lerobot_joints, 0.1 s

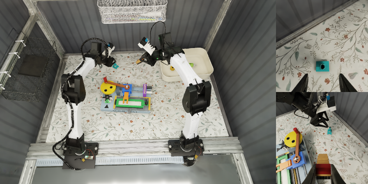R joints 15 108 104 -41 -38 -29, 453 -72 262, 37 74 -56, 88 -48 -5, 25. L joints -10 133 113 -28 18 18, 590 143 104, 57 -41 -71, -59 -81 0, 48. Camera -182 -48 959, 50 1 -86, -3 -100 -3
{"right_j1.pos": 15.3, "right_j2.pos": 108.3, "right_j3.pos": 104.0, "right_j4.pos": -40.7, "right_j5.pos": -37.5, "right_j6.pos": -28.9, "right_grip.pos": 27, "left_j1.pos": -10.2, "left_j2.pos": 133.2, "left_j3.pos": 113.0, "left_j4.pos": -27.7, "left_j5.pos": 17.7, "left_j6.pos": 18.5, "left_grip.pos": 52}

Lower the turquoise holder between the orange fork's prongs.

{"right_j1.pos": 15.3, "right_j2.pos": 108.3, "right_j3.pos": 103.6, "right_j4.pos": -40.8, "right_j5.pos": -37.6, "right_j6.pos": -28.8, "right_grip.pos": 0, "left_j1.pos": -10.3, "left_j2.pos": 133.4, "left_j3.pos": 113.0, "left_j4.pos": -27.3, "left_j5.pos": 17.7, "left_j6.pos": 18.7, "left_grip.pos": 51}
